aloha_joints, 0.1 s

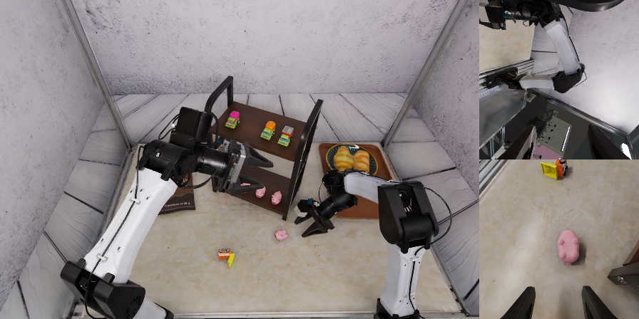R joints 10 119 77 -62 -48 -100, 304 -125 52, -27 71 -65, 96 27 -10, 46. L joints -25 86 103 -59 61 -71, 243 33 412, -3 -95 -32, 31 -31 90, 50. Camera -147 86 893, 67 0 -74, -1 -100 0
[-0.435, 1.502, 1.805, -1.027, 1.068, -1.244, 0.58, 0.177, 2.073, 1.343, -1.075, -0.844, -1.742, 0.53]

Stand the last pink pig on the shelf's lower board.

[-0.435, 1.502, 1.805, -1.027, 1.068, -1.244, 0.58, 0.165, 2.130, 1.382, -1.083, -0.986, -1.879, 0.54]
